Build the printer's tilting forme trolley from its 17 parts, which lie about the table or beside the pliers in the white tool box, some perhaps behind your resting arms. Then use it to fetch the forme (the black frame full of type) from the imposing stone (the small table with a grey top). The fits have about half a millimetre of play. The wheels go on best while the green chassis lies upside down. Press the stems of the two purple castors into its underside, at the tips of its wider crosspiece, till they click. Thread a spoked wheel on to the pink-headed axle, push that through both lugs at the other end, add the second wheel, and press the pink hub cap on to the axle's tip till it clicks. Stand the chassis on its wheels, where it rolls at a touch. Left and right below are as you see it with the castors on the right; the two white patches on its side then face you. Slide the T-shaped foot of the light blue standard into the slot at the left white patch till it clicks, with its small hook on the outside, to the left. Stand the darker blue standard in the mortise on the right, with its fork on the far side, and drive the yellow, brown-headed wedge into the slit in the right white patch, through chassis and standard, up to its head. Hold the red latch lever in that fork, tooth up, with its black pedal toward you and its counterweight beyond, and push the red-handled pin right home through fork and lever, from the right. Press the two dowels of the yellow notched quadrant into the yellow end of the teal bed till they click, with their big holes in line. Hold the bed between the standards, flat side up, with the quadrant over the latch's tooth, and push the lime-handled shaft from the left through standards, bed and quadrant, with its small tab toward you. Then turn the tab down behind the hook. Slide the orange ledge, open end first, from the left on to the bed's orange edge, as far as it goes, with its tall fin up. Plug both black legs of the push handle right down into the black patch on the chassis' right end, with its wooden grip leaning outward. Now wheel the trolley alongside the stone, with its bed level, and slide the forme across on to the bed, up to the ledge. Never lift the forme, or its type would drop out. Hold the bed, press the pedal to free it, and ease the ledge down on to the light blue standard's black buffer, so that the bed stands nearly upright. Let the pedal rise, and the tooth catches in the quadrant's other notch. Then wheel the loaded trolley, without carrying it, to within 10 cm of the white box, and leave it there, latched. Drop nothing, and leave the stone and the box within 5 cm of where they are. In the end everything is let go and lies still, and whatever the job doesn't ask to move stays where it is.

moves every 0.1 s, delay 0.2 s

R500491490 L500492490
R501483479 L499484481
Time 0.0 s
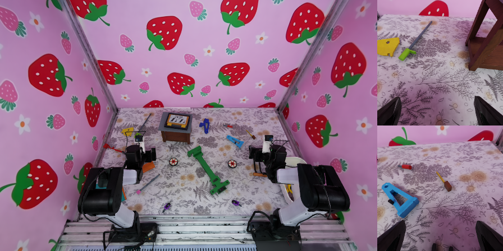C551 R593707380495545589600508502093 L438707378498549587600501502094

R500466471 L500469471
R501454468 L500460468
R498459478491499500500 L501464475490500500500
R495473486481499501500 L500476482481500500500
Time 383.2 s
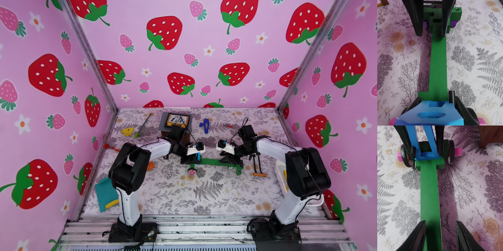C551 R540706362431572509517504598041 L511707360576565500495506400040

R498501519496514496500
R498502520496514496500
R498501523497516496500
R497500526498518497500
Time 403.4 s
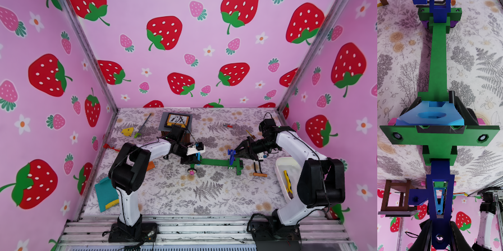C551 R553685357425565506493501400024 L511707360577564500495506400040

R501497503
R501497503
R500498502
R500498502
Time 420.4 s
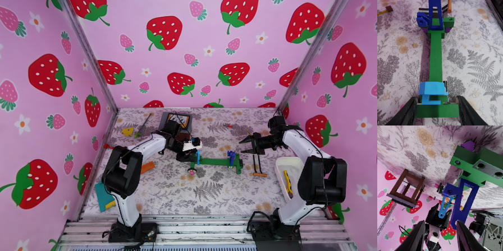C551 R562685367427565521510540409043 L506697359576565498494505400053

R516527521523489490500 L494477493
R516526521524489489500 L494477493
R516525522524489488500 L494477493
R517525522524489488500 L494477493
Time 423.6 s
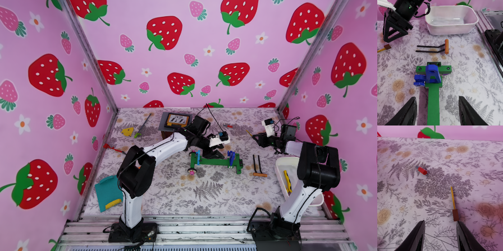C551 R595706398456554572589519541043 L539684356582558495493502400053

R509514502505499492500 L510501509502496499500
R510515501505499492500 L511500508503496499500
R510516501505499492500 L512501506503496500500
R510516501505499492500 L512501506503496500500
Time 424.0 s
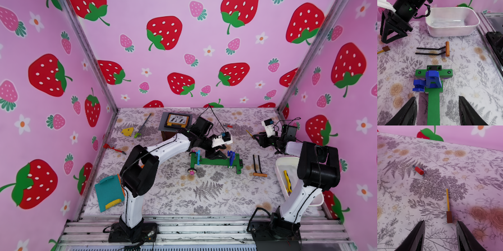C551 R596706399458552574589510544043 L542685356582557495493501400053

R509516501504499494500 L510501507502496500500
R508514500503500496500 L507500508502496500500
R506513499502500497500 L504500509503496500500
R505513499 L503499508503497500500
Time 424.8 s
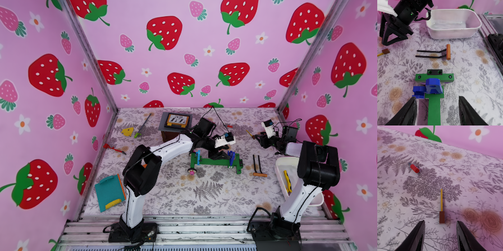C551 R598707400460551576589501546043 L545685356583556496494502400053

R501501501 L501501502
R500498502
hold
hold
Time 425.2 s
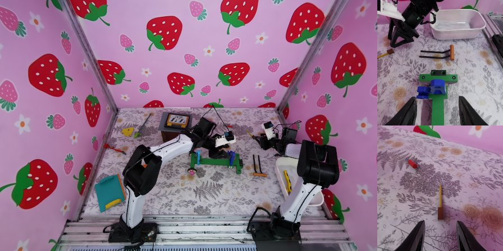C551 R599710400460551576589500546043 L545685358583556499496504400053

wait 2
R499503501499500500492 L501503499
R498505502499500500492 L502505499
R497507504499500500495 L503508499
R497508506 L503509499
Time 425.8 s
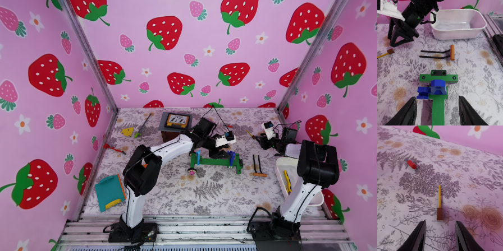C551 R599710400461551576589500546038 L545685358583556499497504400053

R497506507 L502509499
R496503508 L502510499
R495501510 L502511499
R495501511 L502513499499501501500
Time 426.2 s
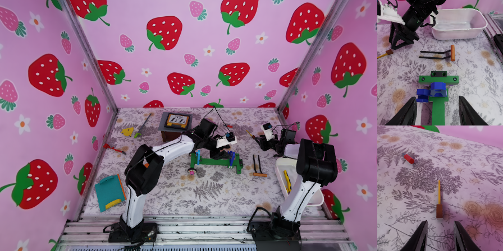C551 R599714400461553575589501545036 L547687358583556499496504400053

R495501512 L502515498
R496499511501500501500 L501513498
R496498512 L501511498
R497498512 L502509498
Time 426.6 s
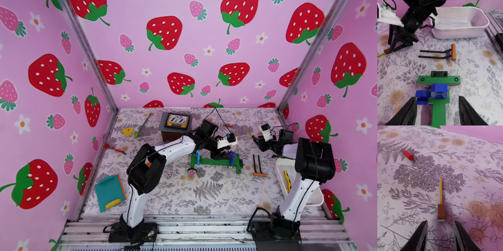C551 R598717401461554575589501546036 L548690358583556499496504400053

R496500512 L502511498
R496502511 L503513497
R496500511 L502513497
R496499511 L501513497
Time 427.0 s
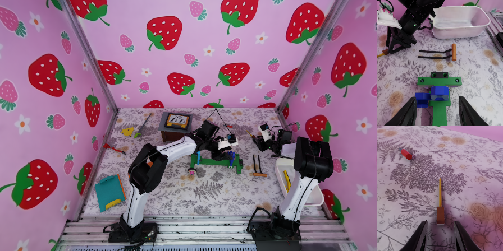C551 R598719402461554575589501546036 L549691358583556499495504400053

R496499512 L501513498
R496500512 L501514498
R495501512 L502515498
R496501511 L501513498
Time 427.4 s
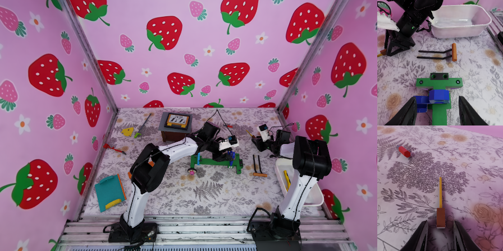C551 R597721403461554575589501546036 L551693358583555498495505400053

R496502508 L500510497
R496502505 L498508498
R496502504 L497507498
R497502503 L497507498
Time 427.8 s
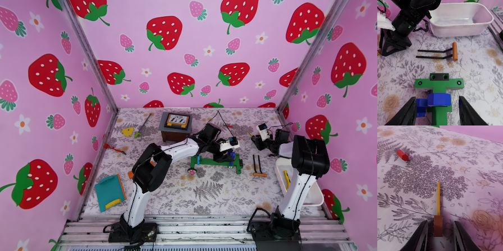C551 R597721405461552576589499546036 L552695358583555498495504400053

R497502503 L497508497
R496502503 L497506498
R497502502 L498504499
R497502501
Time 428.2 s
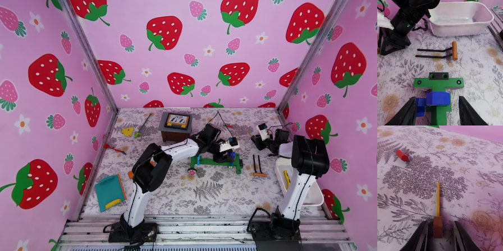C551 R597721406461552576589499546036 L551696358583556498495504400053

R499502499
R499502499
R500502498
R500502498
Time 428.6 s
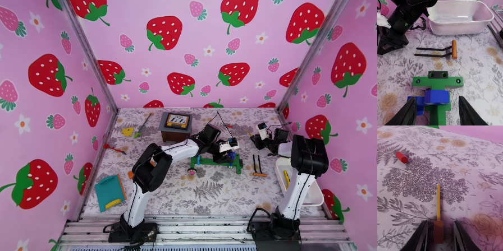C551 R596721407461552576589500545036 L551697357583556498495503400053

R500501499
R500502499
R500502498
R500501498
R500501498
R500501499
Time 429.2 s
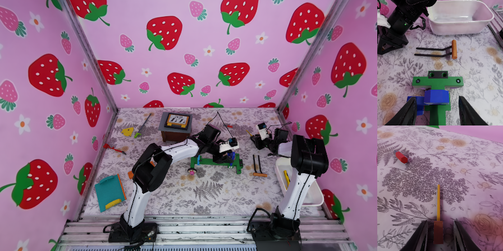C551 R596721407461552576589500545036 L551697357583556498495503400053

R499501499
R500501498
R500501499
R500501499
R500501499
R499501498
R500501499
R500501499500500500464 L500500500500500500460
R500501499500500500464 L500500500500500500460
R501501500500501499487 L500500500500500500466
R502501500500501499491 L500500500500500500473
R502501500500501499491 L500500499500500500473
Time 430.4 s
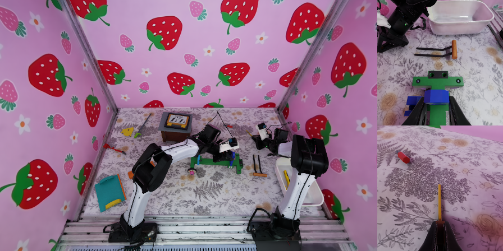C551 R596721406460552575589502546009 L551697357583556498495503400028

R501501500500501499491 L500500500499500500473
R503488499
R504474498
R518459490498508499491
R531445484497515498491
R539435477499520497491
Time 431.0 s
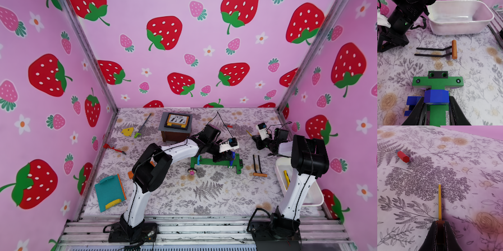C551 R596720405461554574589503545009 L551697357583556498495504400028

R546433473499523498491
R542441466498525499491
R537450461496525500491
R521461460493525502491
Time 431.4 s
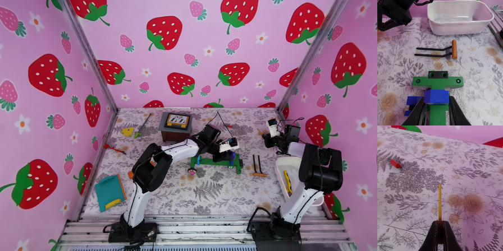C551 R609702396480560578597500524009 L551697357583556498495503400028

R509467461492524503491
R492475466489523505491
R477483468487521506491
R480488479491515505491
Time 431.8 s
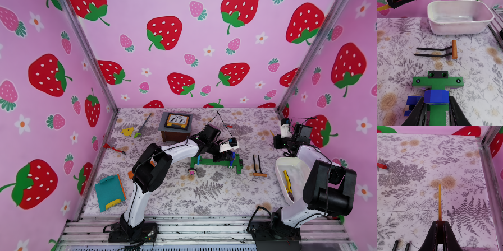C551 R614694385497567574600502503009 L551697357583556498496503400028

R480487482492515503491
R479482483494516502491
R476477486495515501491
R474470484498515499491
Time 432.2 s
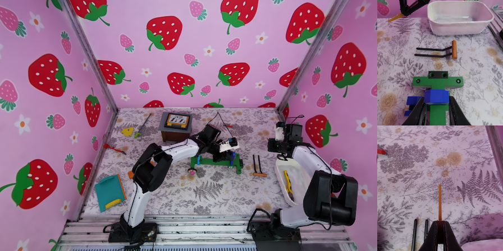C551 R605696375503580560599504489009 L551697358583556498495503400028

R478468481498517497491
R477470476497517496491
R480467473499517494491
R485466470501518492491
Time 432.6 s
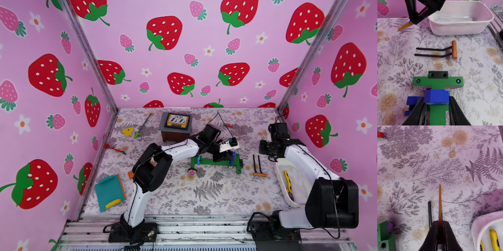C551 R594694368511586550598500480009 L551697357583556498495503400028

R488464467502518491491
R496468479504515494491
R498461473507515490491
R497454464509515485491
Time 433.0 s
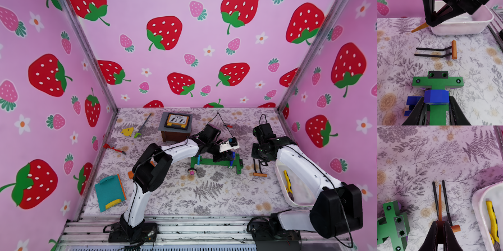C551 R585690358523588542595489471009 L551697357583556498495503400028

R494443458515512482491
R499438459520511481491
R503448468524509484491
R499458477527505486491
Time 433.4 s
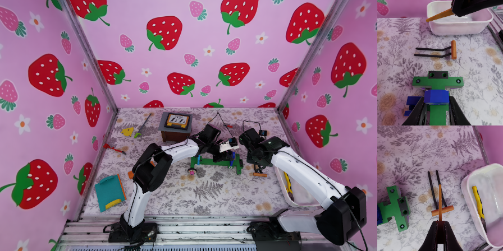C551 R578679346540580545590475465009 L551697357583556497495503400028

R490479489526501493491
R482496497524498498491
R480507502520497502491
R474512504519496506491
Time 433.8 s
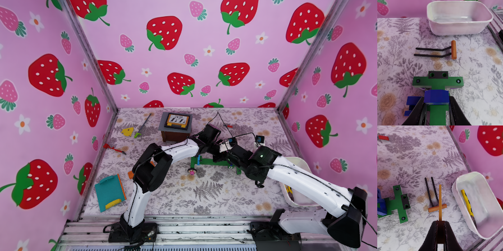C551 R574674339547565560588469464009 L551697357583556497495503400028

R470516505518495509491
R467521504516494510491
R476511506514496510491
R475512504513495511491
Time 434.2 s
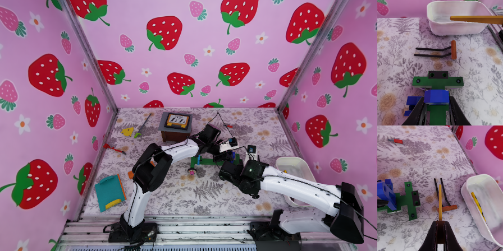C551 R567681337542559569591473468009 L551697357583556497495503400028

R474514501514494511491
R471521497513492511491
R471522495513492512491
R472521495513492514491
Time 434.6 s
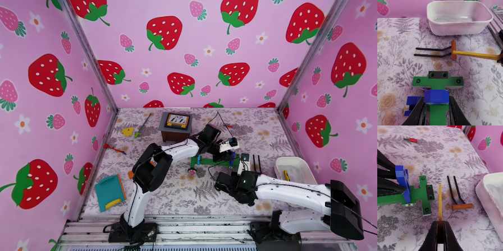C551 R560691335532556577595479476009 L551697357583556497495503400028

R474519493513492515491
R476518493512493515491
R479517493512493516491
R481516494511493516491
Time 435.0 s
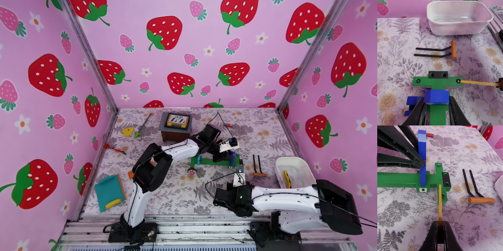C551 R555701331521553582598484485009 L551697357583556497495503400028

R484512496510494515491
R483506499509496514491
R485501506507498512491
R488498511506500510491
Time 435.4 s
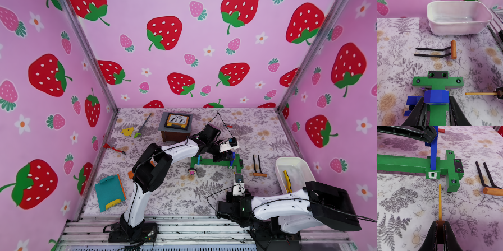C551 R553710327509550586600492494009 L551697357583556497495503400028

R491496513505501508491
R492496513505501507491
R492496513504500505491
R494497512504500505491
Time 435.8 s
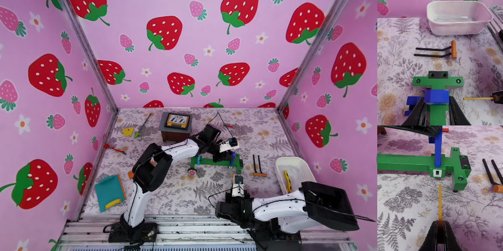C551 R551712328506548587600497495009 L551697357583556497495503400028

R493497512503500505491
R493496509503500505491
R492495507503500504491
R492495505502499505491
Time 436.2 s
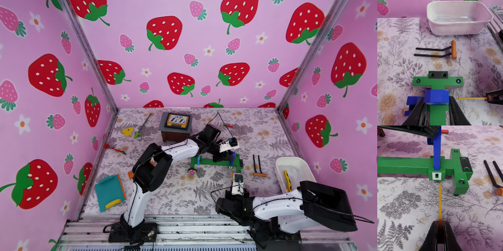C551 R552713331506547588600497494009 L551697357583556497495503400028

R493495504502500504491
R494494504502500504491
R494494503502500505491
R495494503501500504491
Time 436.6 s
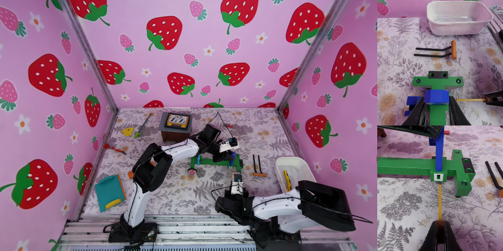C551 R551713331506546588600497495009 L551697357583556497495503400028

R496495502501500504491
R497496502
R498498501
hold
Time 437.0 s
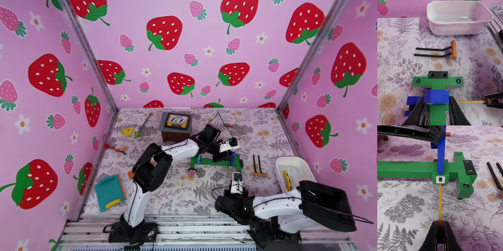C551 R550712332504546589600500495009 L551697357583556497495503400028

hold
hold
hold
hold
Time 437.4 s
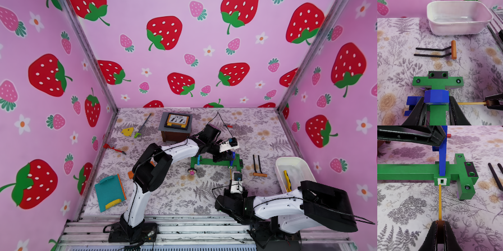C551 R550711332504545589600501495009 L551697357583556497495503400028

R502502502500501499491
R503502505501502499491
R503502505
R502503503
R501503501
R501503500
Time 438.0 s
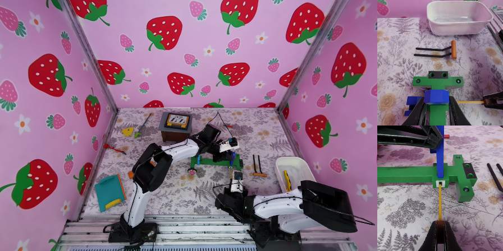C551 R550711334505545589600502493009 L551697357583556497495503400028

R501503500
R501503500
R501502500
hold
